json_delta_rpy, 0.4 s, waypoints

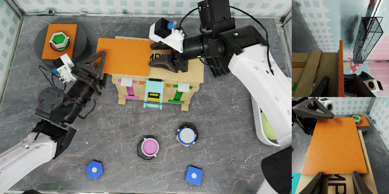R 422 -10 229, 8 86 -50, 100 -8 2, 50. L 405 132 221, 88 -47 0, 0 0 100, 41. Camera 122 1 729, 33 2 -94, 3 -100 -1

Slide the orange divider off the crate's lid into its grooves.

{"right": {"rotation": {"roll": 0.0, "pitch": 0.1, "yaw": -0.1}}, "left": {"position": {"x": 0.7, "y": -0.1, "z": -0.5}, "grip": 0.00}}
